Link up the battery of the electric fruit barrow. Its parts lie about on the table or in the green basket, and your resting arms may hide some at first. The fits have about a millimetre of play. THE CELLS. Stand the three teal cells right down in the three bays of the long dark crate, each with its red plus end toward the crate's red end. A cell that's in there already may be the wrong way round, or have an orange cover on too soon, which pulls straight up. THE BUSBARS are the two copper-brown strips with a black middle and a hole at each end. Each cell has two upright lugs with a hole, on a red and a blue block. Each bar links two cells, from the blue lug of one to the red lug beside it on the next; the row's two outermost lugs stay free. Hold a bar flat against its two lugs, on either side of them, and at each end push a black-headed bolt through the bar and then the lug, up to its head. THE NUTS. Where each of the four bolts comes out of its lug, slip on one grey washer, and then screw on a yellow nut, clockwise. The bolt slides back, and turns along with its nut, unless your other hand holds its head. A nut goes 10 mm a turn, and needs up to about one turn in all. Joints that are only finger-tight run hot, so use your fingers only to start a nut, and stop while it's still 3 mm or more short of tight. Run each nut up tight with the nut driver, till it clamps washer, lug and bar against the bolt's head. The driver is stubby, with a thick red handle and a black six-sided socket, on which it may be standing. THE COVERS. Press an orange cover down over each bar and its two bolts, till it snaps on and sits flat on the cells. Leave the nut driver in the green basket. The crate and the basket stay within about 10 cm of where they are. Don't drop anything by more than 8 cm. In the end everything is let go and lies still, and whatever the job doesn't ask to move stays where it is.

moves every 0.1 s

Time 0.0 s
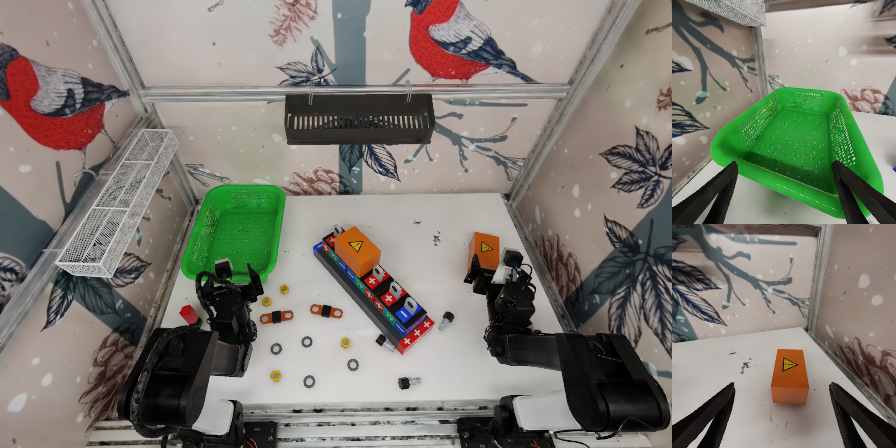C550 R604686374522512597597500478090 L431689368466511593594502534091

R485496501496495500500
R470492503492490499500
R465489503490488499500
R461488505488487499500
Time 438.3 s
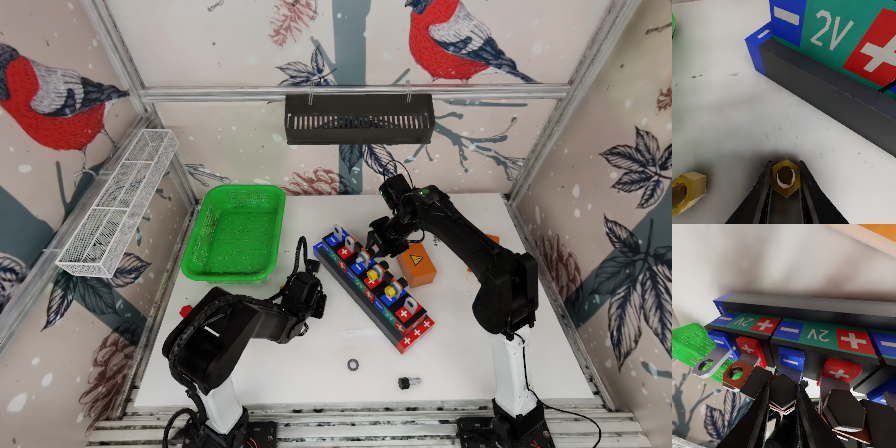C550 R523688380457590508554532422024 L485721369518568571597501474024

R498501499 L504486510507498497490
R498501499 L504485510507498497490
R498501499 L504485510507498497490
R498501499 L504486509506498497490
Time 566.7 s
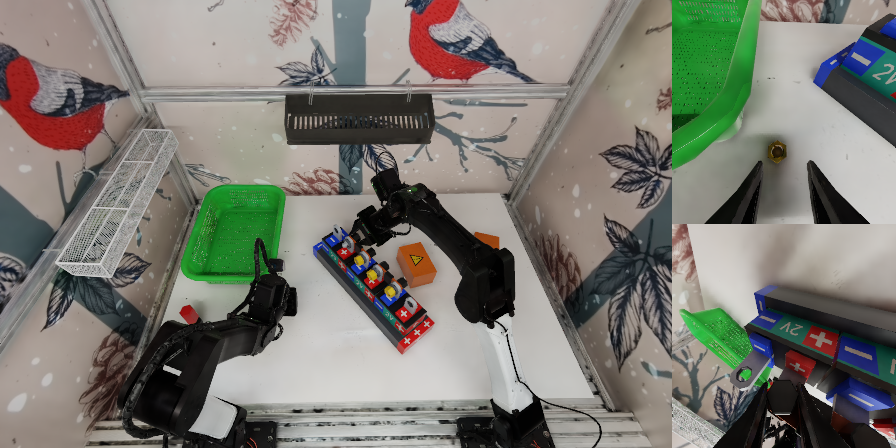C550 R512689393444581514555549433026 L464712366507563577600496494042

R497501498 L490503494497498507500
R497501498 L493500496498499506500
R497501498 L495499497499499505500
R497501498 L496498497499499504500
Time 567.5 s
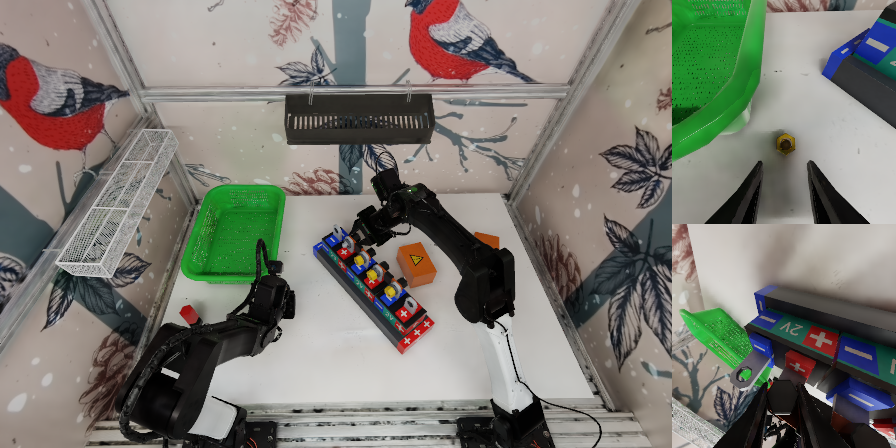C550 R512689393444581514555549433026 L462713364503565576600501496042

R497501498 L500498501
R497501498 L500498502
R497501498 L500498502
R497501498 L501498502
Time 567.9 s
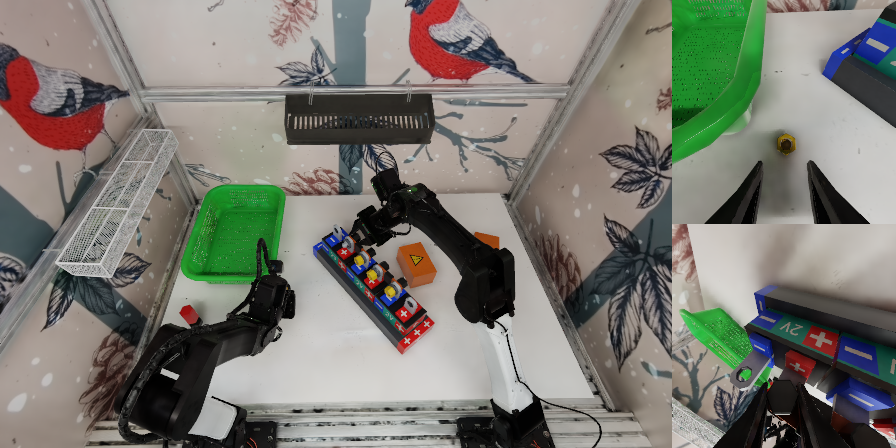C550 R512689393444581514555549433026 L462713365502565576600502496042

R497501498 L500499501
R497501498
R497501498
R497501498
R497501498 L500507505
R497501498 L500513509
R497501498 L500517512500499500500
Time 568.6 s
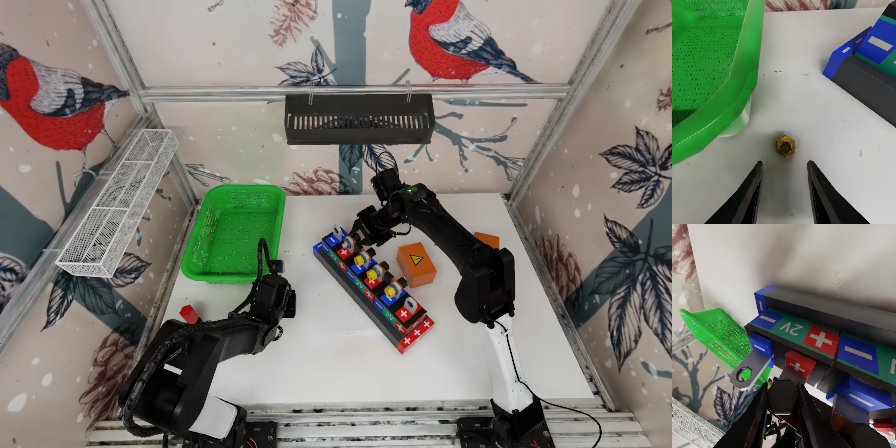C550 R512689393444581514555549433026 L462715365502566575600502496042

R497501498 L502516512
R497501498 L502510513
R497501498 L501506513503500498500
R497501498 L500504510
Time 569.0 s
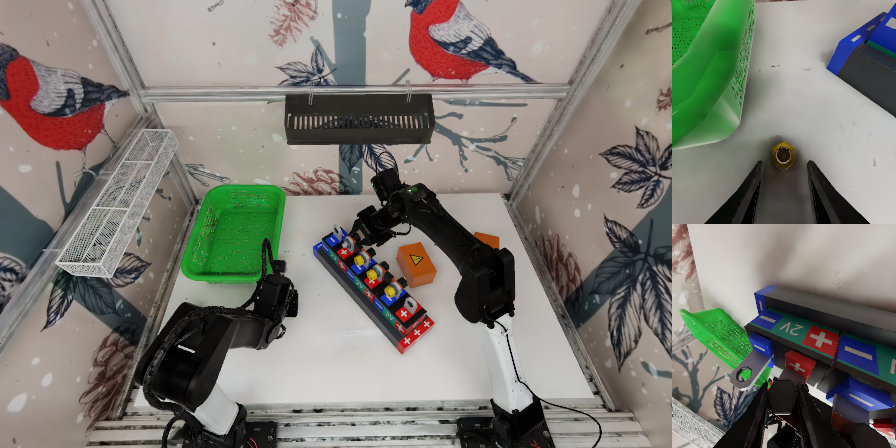C550 R512689393444581514555549433026 L463719368502566575600502496042

R497501498 L500505508
R497501498 L502507508
R497501498 L502510508
R497501498 L501510508
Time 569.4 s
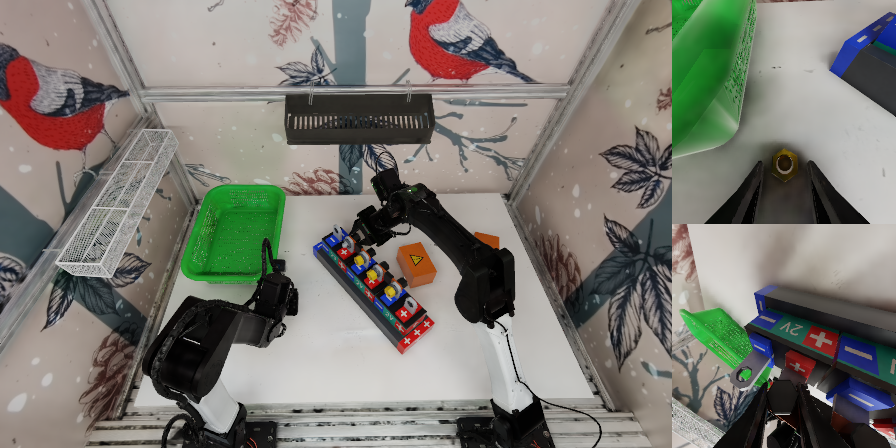C550 R512689393444581514555549433026 L463720370501566575600502496042

R497501498 L501507506
R497501498 L501504504
R497501498 L501504502
R497501498 L501504501
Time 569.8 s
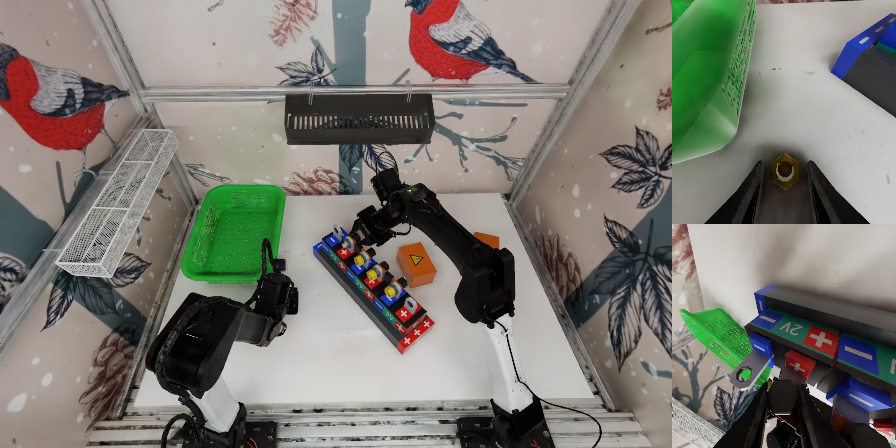C550 R512689393444581514555549433026 L463720371501565576600502496042

R497501498 L501505501
R497501498 L501505501
R497501498 L501505500
R497501498 L501503500
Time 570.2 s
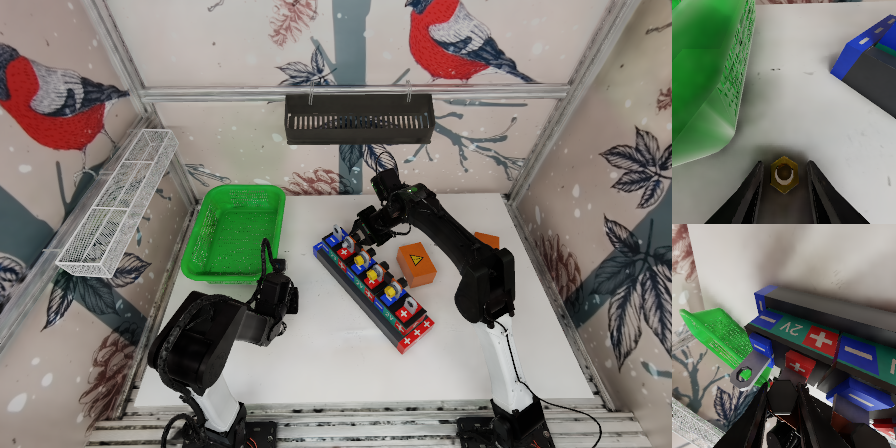C550 R512689393444581514555549433026 L463721371503564576600501496042

R497501498 L500503499
R497501498 L500503498
R497501498 L499503498
R497501498 L499503498
R497501498 L499503498
R497501498 L499503498
R497501498 L499503498
R497501498 L499503498
R497501498 L499503498
R497501498 L499503498
R497501498 L499503498
R497501498 L499503498
R497501498 L499503498
R497501498 L499503498
R497501498 L500503498
R497501498 L499503498
R497501498 L499503498
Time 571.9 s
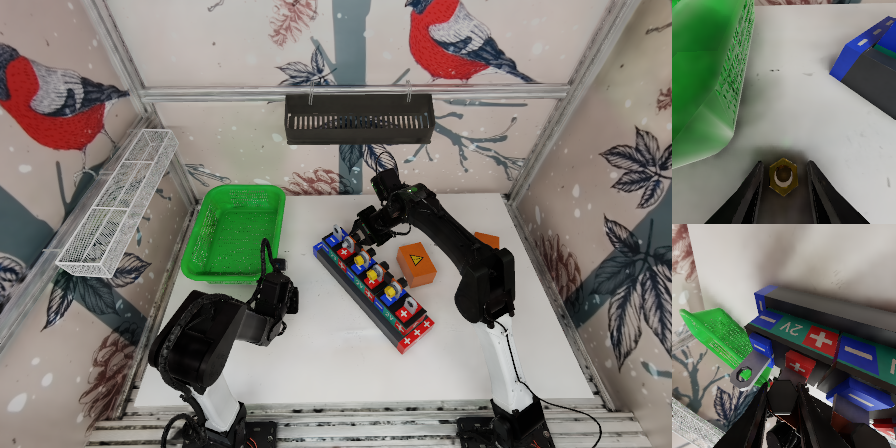C550 R512689393444581514555549433026 L463721372503564577600500496042

R497501498 L499503498499500501460
R497501498 L499503498499500501460
R497501498 L500502497498500501478
R497501498 L500502497498500500478
R497501498 L500503497498500500478
R497501498 L500502497
R497501498 L500502497
R497501498 L500502497
R497501498 L500502498
R497501498 L500501498
R497501498 L500501498
R497501498 L501501498
R497501498
R497501498 L502488498
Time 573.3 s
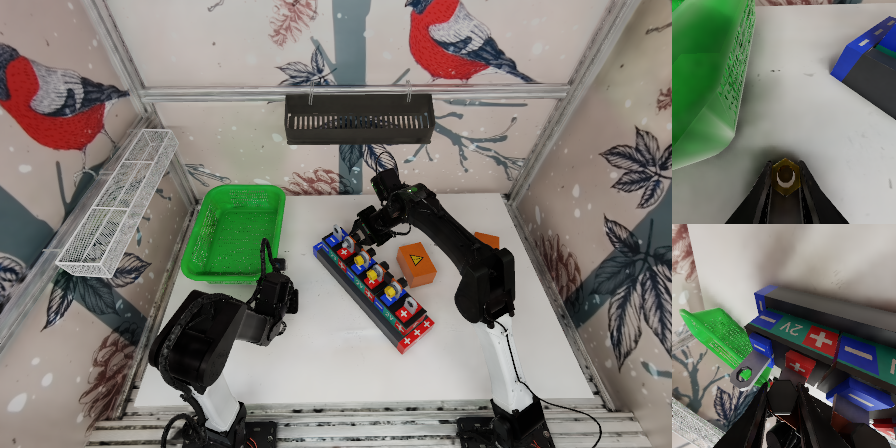C550 R512689393444581514555549433026 L463721372503564577600501496024

R497501498 L505475497
R497501498 L516473493501498499490
R497501498 L524472494504497498490
R497501498 L529471500508495497490
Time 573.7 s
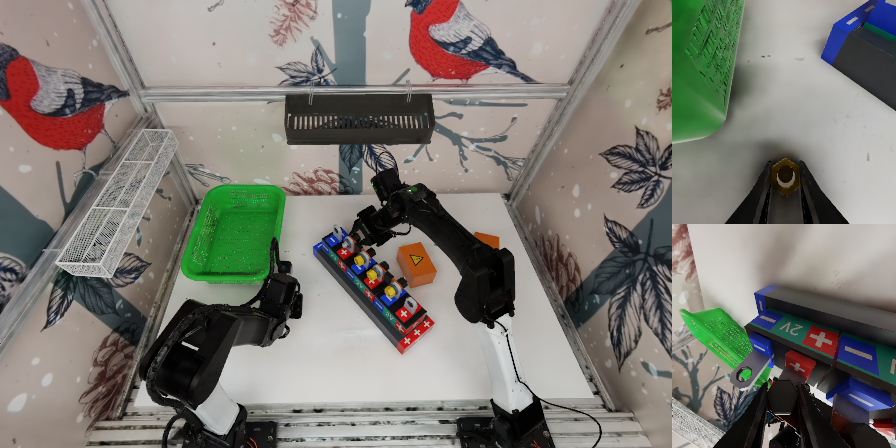C550 R512689393444581514555549433026 L467721366502571571600503494024

R497501498 L523469507510493496490
R497501498 L515466512512492496490
R497501498 L511471514513492495490
R497501498 L509475515513493495490
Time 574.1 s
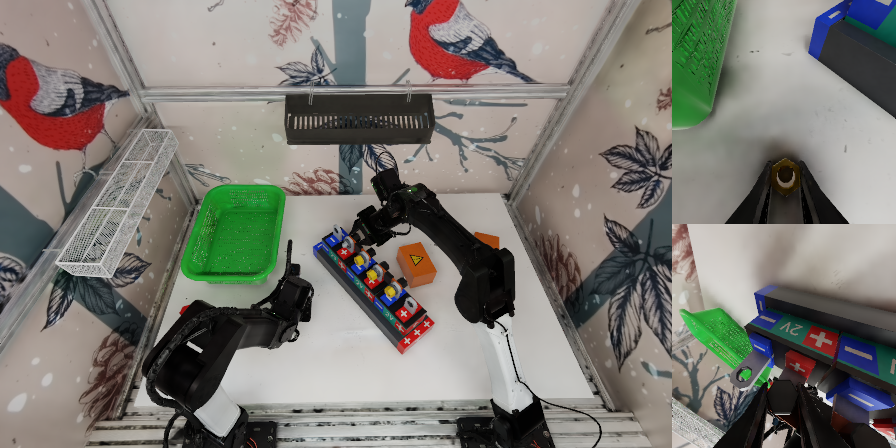C550 R512689393444581514555549433026 L472720364499571570600505496024

R497501498 L509478515513494494490
R497501498 L510481515512495494490
R497501498 L510484515512496494490
R497501498 L511485515512496495490
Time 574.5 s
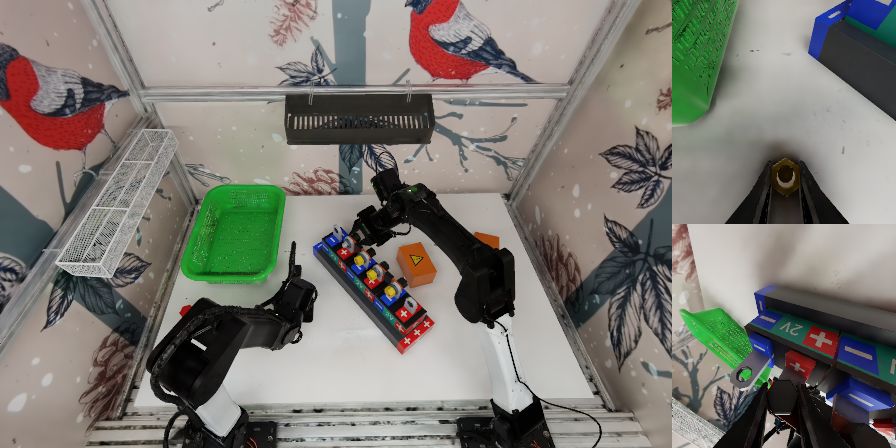C550 R512689393444581514555549433026 L473721364498570571600505498024

R497501498 L511486514512497495490
R497501498 L509485513511497495490
R497501498 L507485511509498495490
R497501498 L506485509508498495490
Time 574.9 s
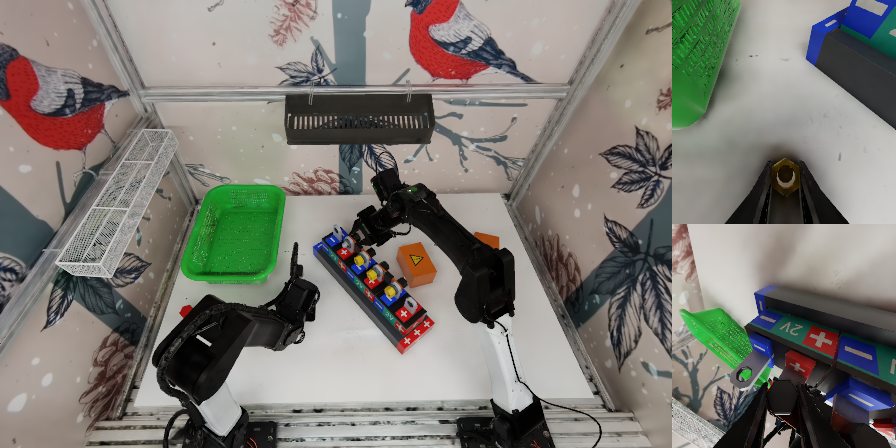C550 R512689393444581514555549433026 L474721365498568573600504499024

R497501498 L506486509508498495490
R497501498 L506486509508498495490
R497501498 L506486509508498496490
R497501498 L505486509508498496490
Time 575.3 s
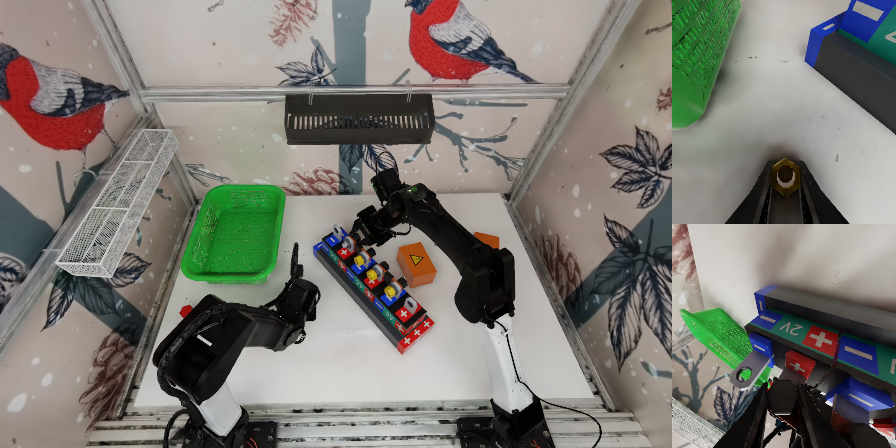C550 R512689393444581514555549433026 L474720366498567574600503500024

R497501498 L504487508507498497490
R497501498 L502490506505499497490
R497501498 L501493504504499498490
R497501498 L500495502
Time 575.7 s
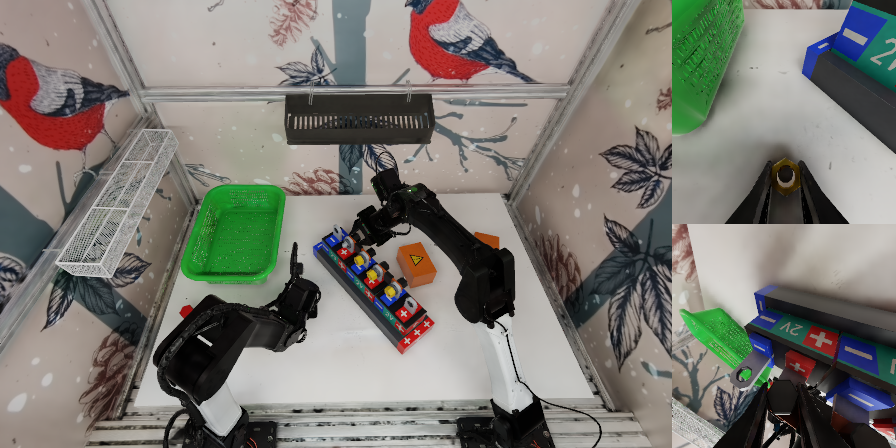C550 R512689393444581514555549433026 L475718367499563577600500501024

R497501498 L500496501
R497501498 L500497501
R497501498 L500498500
R497501498 L500498500
R497501498
R497501498 L500498500
